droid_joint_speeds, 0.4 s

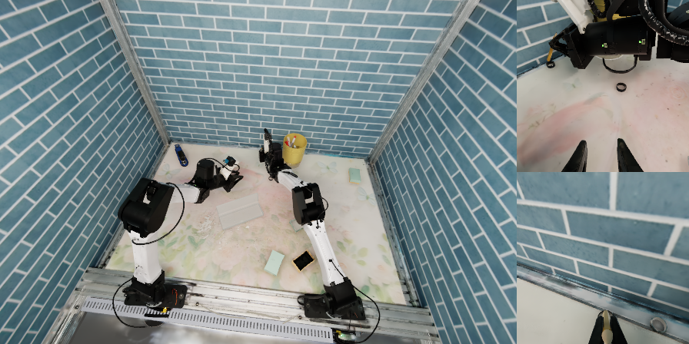R joints 21 162 133 15 0 0, 699 -40 73, 91 33 -25, 34 -94 1, 6. L joints -18 115 61 30 29 11, 475 66 103, 61 -70 -36, -75 -66 2, 26. Camera -122 -42 861, 64 2 -77, 5 -100 2

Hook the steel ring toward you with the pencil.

[0.00, 0.09, -0.02, 0.11, 0.00, 0.00, 1.00, 0.00, 0.00, 0.00, 0.00, 0.00, 0.00, 0.72]
